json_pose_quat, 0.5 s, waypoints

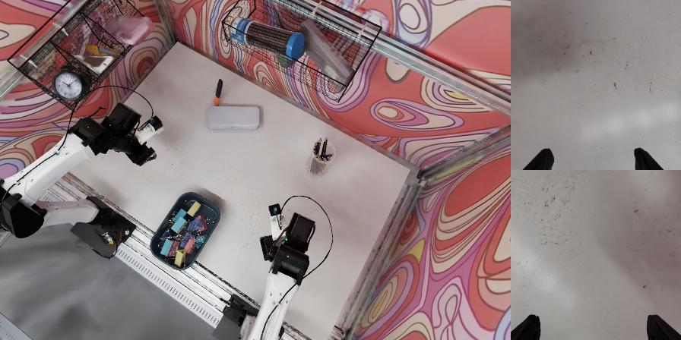R 252 -245 142, 22 17 -96, 73 -69 4, 75. L 265 279 137, 27 -8 -96, -26 -97 1, 56. Camera 156 -215 1037, 26 16 -95, 53 -85 0
{"right": {"position": [0.252, -0.245, 0.142], "rotation": [0.037, -0.908, -0.394, -0.135], "gripper": 0.075}, "left": {"position": [0.265, 0.279, 0.137], "rotation": [0.022, 0.982, -0.128, 0.139], "gripper": 0.056}}

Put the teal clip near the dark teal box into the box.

{"right": {"position": [0.259, -0.254, 0.137], "rotation": [0.061, -0.899, -0.414, -0.126], "gripper": 0.077}, "left": {"position": [0.266, 0.279, 0.137], "rotation": [0.023, 0.982, -0.128, 0.139], "gripper": 0.057}}
